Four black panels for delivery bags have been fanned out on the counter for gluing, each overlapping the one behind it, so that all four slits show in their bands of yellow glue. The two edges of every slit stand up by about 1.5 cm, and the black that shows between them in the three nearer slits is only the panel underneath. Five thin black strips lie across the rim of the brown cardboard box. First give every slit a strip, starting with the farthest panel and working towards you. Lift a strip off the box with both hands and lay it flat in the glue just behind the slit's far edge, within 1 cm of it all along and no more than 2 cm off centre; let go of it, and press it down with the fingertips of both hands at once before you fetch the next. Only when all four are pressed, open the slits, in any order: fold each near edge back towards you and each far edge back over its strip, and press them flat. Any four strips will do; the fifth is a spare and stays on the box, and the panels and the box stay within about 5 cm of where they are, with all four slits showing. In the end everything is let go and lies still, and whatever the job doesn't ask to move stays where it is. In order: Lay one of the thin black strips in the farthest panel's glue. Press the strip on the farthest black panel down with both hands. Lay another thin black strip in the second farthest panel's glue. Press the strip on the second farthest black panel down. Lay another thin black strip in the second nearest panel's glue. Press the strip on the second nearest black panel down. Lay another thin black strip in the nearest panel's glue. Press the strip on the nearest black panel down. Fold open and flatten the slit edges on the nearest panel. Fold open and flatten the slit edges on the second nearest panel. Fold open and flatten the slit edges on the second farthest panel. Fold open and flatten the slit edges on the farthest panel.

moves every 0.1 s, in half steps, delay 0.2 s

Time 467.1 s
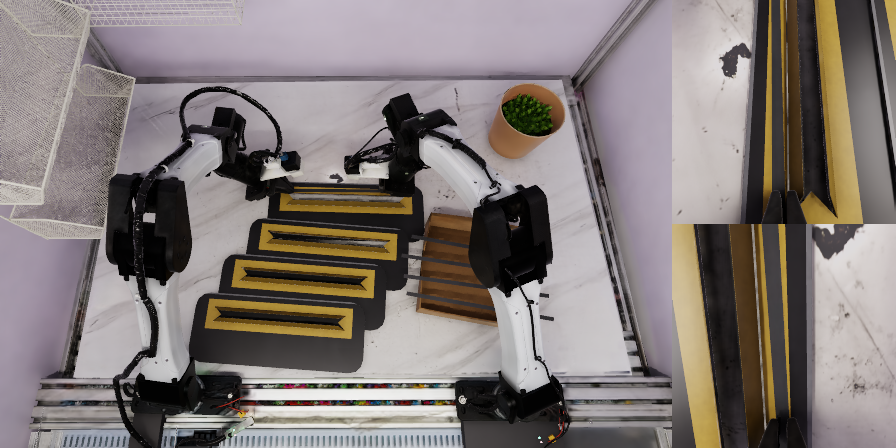C571 R527712347474597502505499600013 L476713347568573496497497400000

R497486507 L496544483490500509500
R497486507 L496544483490500509500
R497490507 L496544483490502509500
R498496506 L496544483490502509500
R500508500498500499500 L496544483490502509500
R501518498 L496544483490500509500
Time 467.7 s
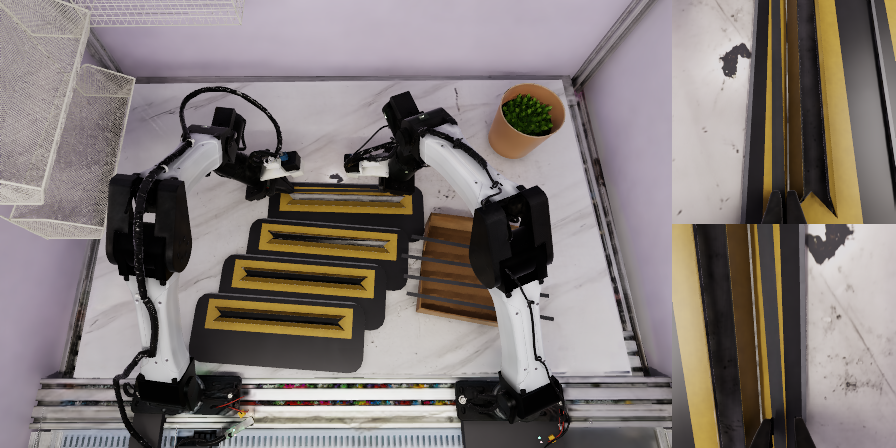C571 R527711348474596504505498600013 L476713347568573496497497400000

R502520496 L496544483490500509500
R502526496494500498500 L496544483490500509500
R502526494494500498500 L496544483490502509500
R503526493494500498500 L496544483490502509500
R502526494494500498500 L496544483490502509500
R503526493494500498500 L496544483490500509500
R503526493493500497495 L496544483490500509500
R503526493493500497495 L496544483490500509500
R503526493494500498495 L496544483490502509500
R502526494494500498495 L496544483490502509500
R502524494 L496544483490502509500
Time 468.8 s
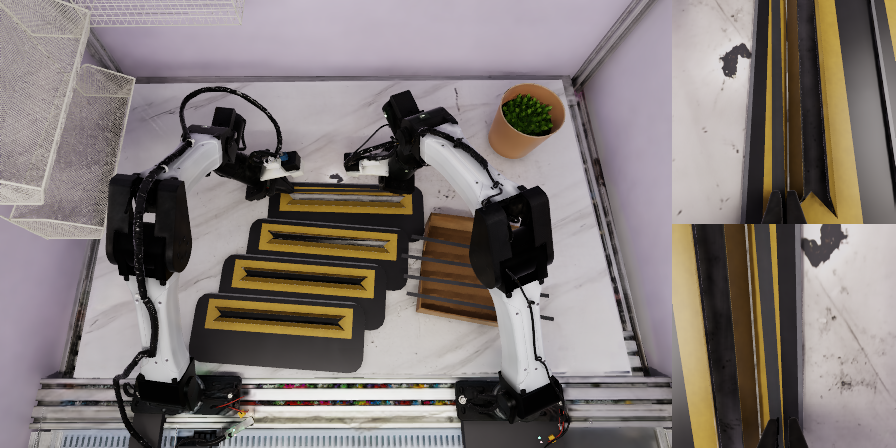C571 R527710348473596504505497600004 L476713347568573496497497400000

R502520494 L496544483490500509500
R502512496 L496544483490500509500
R501506498 L496544483490500509500
R501506498 L496544483490502509500
R501506498 L496544483490502509500
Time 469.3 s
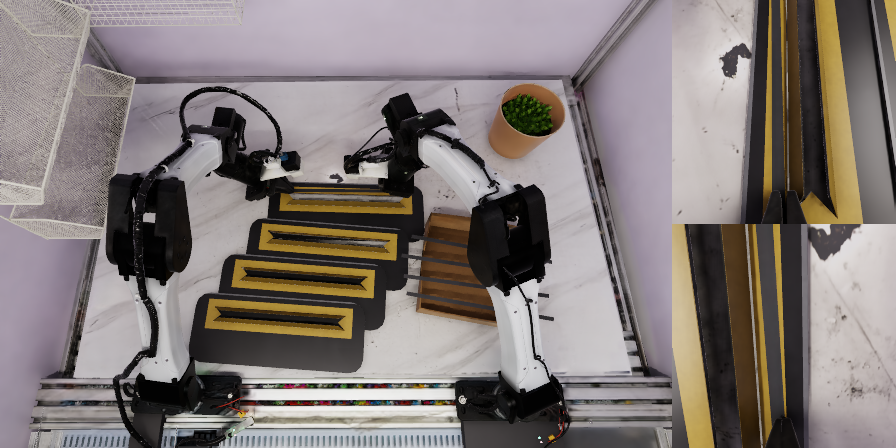C571 R527713347474597502505499600000 L476713347568573496497497400000

R501506498 L496544483490502509500
R501506498 L496544483490500509500
R501504498 L496544483490500509500
R501504498 L496544483490500509500
R501504498 L496544483490502509500
R501504498 L496544483490502509500
R501504498 L496544483490502509500
R501504498 L496544483490500509500
R500504496 L496544483490500509500
R501504492 L496544483490500509500
R501504492 L496544483490502509500
R503504488 L496544483490502509500
R503504488 L496544483490502509500
R505504489 L496544483490500509500
R505504489 L496544483490500509500
R505504489 L496544483490500509500
R505504489 L496544483490502509500
R505504489 L496544483490502509500
R505504489 L496544483490502509500
R505504489 L496544483490500509500
R505498487 L496544483490500509500
R505492487494500498500 L496544483490500509500
R505488489 L496544483490502509500
R503484497498500499500 L496544483490502509500
R504486502 L496544483490502509500
R502486505 L496544483490500509500
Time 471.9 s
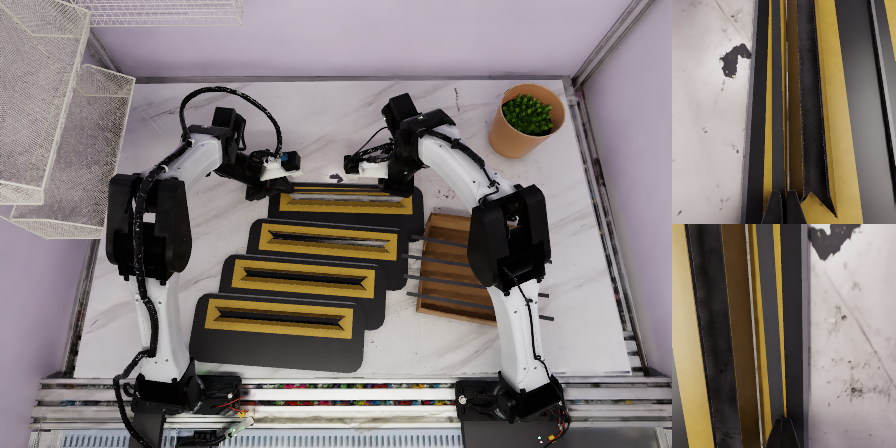C571 R527713347474597502505499600000 L476713347568573496497497400000

R502488512 L496544483490500509500
R502490516 L496544483490500509500
R503490514 L496544483490502509500
R502490516506500502500 L496544483490502509500
R502494516507500503500 L496544483490502509500
